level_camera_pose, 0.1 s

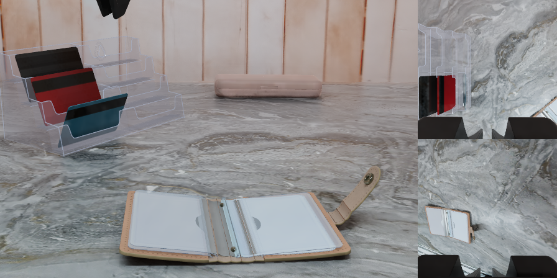R 190 43 428, -34 94 -5, 94 34 10, 16. L -89 30 519, 14 93 33, 80 10 -60, 12. Camera 187, 0 29 96, 100 0 0
R548511357466594495594534510016 L478508380514593533580510440012

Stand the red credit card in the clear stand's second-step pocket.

R548511357466594495594534510017 L479501376513592537581511443013
